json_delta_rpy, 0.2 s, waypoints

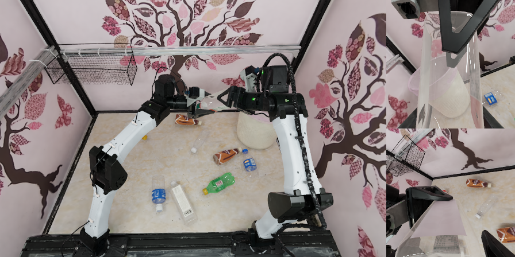R 390 -191 425, 61 61 -51, 25 -76 -60, 74. L 419 -134 382, 0 -100 -9, -89 4 -45, 57. Camera -115 -58 887, 63 -1 -77, -2 -100 -1

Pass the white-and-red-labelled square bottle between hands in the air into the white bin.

{"right": {"position": {"x": -2.1, "y": 0.0, "z": 6.2}, "rotation": {"roll": 0.4, "pitch": -1.2, "yaw": -0.3}, "grip": 0.46}, "left": {"position": {"x": 0.1, "y": 0.2, "z": 0.0}, "rotation": {"roll": -0.4, "pitch": -0.4, "yaw": -0.3}, "grip": 0.46}}
